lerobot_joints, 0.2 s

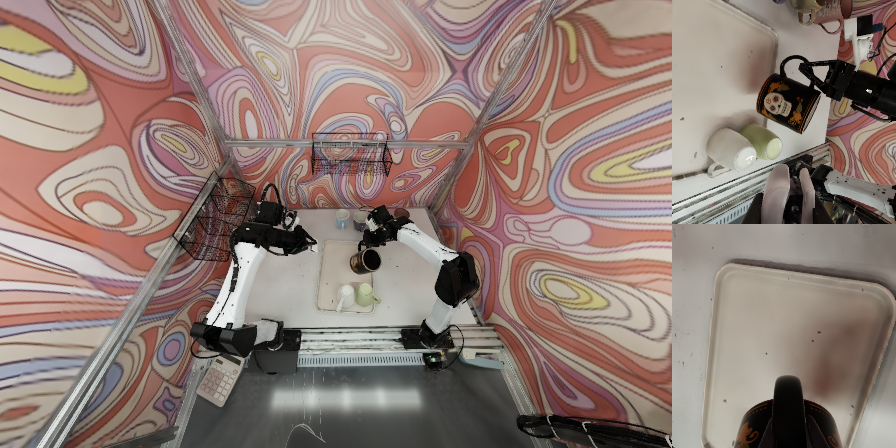R joints 27 103 88 -50 -14 26, 368 -73 166, 25 40 -88, 12 -92 -38, 16. L joints -10 75 90 -75 38 -36, 259 153 328, 29 -67 -69, 14 -68 72, 27. Camera -121 71 903, 63 -1 -77, -1 -100 1
{"right_j1.pos": 27.2, "right_j2.pos": 103.3, "right_j3.pos": 88.1, "right_j4.pos": -49.9, "right_j5.pos": -13.6, "right_j6.pos": 25.6, "right_grip.pos": 17, "left_j1.pos": -9.8, "left_j2.pos": 74.7, "left_j3.pos": 90.2, "left_j4.pos": -74.6, "left_j5.pos": 37.5, "left_j6.pos": -35.7, "left_grip.pos": 30}

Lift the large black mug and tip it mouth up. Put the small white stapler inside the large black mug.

{"right_j1.pos": 27.2, "right_j2.pos": 98.4, "right_j3.pos": 86.2, "right_j4.pos": -43.9, "right_j5.pos": -18.3, "right_j6.pos": 21.0, "right_grip.pos": 0, "left_j1.pos": -10.8, "left_j2.pos": 70.9, "left_j3.pos": 93.7, "left_j4.pos": -76.9, "left_j5.pos": 44.6, "left_j6.pos": -40.5, "left_grip.pos": 0}
